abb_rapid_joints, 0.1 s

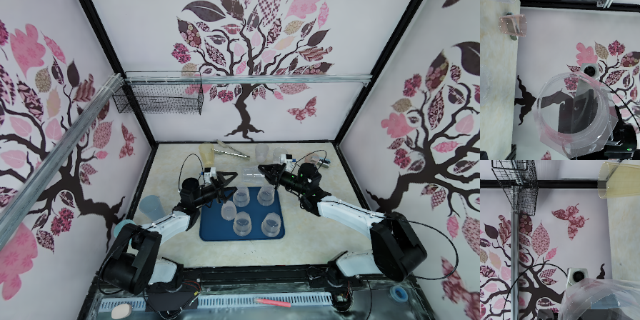R joints 28 81 42 35 -29 87, 341 -35 264, 55 83 -5, -1 -5 -100, 10. L joints -22 78 28 47 43 -91, 306 75 220, 46 -89 -4, 5 -2 100, 89. Camera -132 69 878, 64 -2 -76, -3 -100 1
T_ROB_R: MoveAbsJ [28.0,80.6,42.5,34.8,-28.8,87.3], vmax, fine, tool0;
T_ROB_R: g_MoveTo 10.3;
T_ROB_L: MoveAbsJ [-21.6,78.4,28.4,47.4,42.5,-90.6], vmax, fine, tool0;
T_ROB_L: g_MoveTo 89.2;

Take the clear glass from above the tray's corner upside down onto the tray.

T_ROB_R: g_MoveTo 0.0;
T_ROB_L: MoveAbsJ [-26.2,86.4,35.5,50.8,38.3,-91.3], vmax, fine, tool0;
T_ROB_L: g_MoveTo 90.1;
